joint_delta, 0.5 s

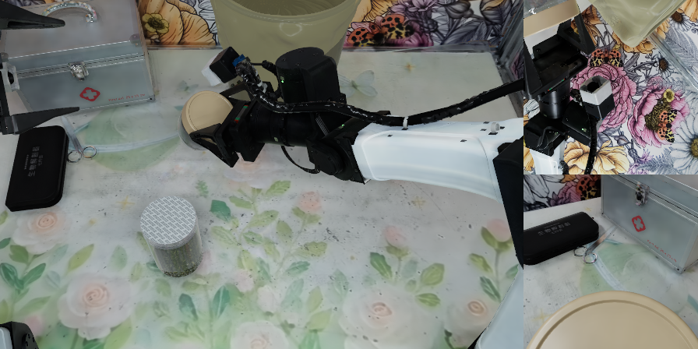R joints 39 101 62 17 -23 -10, 351 68 196, 42 84 -35, 90 -43 3, 82. L joints 18 75 78 -65 70 -73, 293 231 342, 44 -85 -30, 71 12 70, 94. Camera -120 -3 704, 58 -1 -81, 0 -100 1

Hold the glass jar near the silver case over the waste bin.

R511391365703610577479 L391449336723491392500
